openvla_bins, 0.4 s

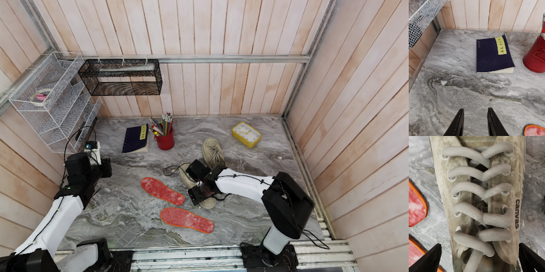R -3 246 869, -14 43 89, 86 -39 32, 92. L -416 104 839, -9 -31 95, 99 -8 7, 30. Camera 869, 0 -64 -76

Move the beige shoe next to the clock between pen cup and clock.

128 134 135 128 128 128 255 128 128 128 128 128 128 82
